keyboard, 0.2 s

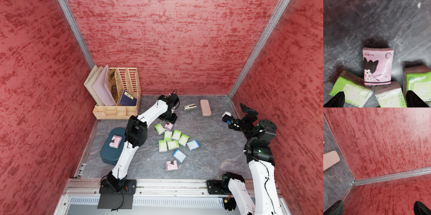R 393 539 418, -6 11 99, 29 -95 12, 82. L 49 789 518, 9 99 11, 90 -3 -44, 72. Camera 879, 0 77 63, 100 0 0

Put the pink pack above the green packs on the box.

L> d5 w1
